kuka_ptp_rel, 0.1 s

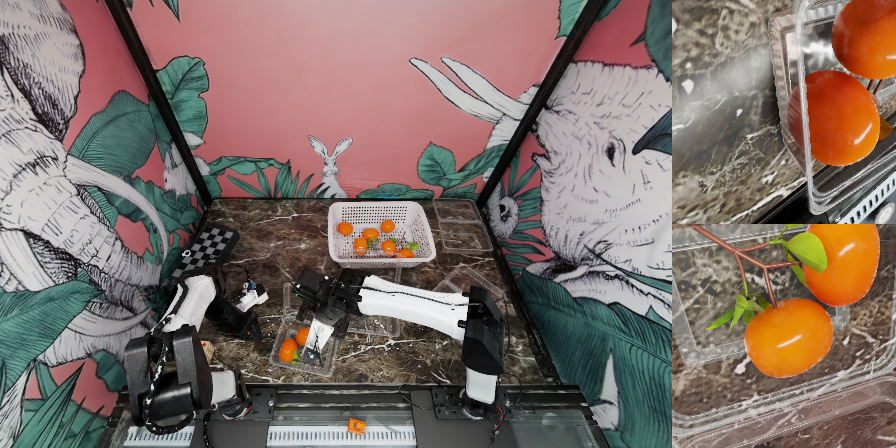R joints 68 110 94 -58 -1 -93, 163 95 135, 8 27 -96, 33 90 28, 80. L joints 15 77 46 -78 26 37, 140 261 96, -19 -50 -85, -27 -80 53, 15. Camera -122 61 882, 64 -1 -77, 0 -100 1

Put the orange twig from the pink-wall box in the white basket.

R: PTP_REL {A1 0.14, A2 4.86, A3 6.38, A4 -3.95, A5 0.06, A6 0.05}
R: GRIP(80.3)
L: GRIP(15.6)
